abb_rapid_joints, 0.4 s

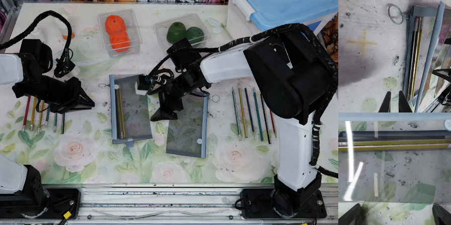R joints 36 119 66 -13 -39 -54, 287 28 14, -9 69 -72, 99 14 0, 90. L joints 1 92 44 -35 36 -10, 268 209 47, 12 -59 -80, 11 -79 60, 11. Camera -119 -8 704, 48 -2 -88, 0 -100 2
T_ROB_R: MoveAbsJ [35.8,119.1,65.8,-12.6,-38.5,-53.6], vmax, fine, tool0;
T_ROB_R: g_MoveTo 89.7;
T_ROB_L: MoveAbsJ [1.3,92.2,44.4,-35.1,36.5,-10.1], vmax, fine, tool0;
T_ROB_L: g_MoveTo 10.7;

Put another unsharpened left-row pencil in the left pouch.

T_ROB_R: g_MoveTo 89.6;
T_ROB_L: MoveAbsJ [0.3,97.3,58.2,-51.2,2.7,-8.1], vmax, fine, tool0;
T_ROB_L: g_MoveTo 10.4;
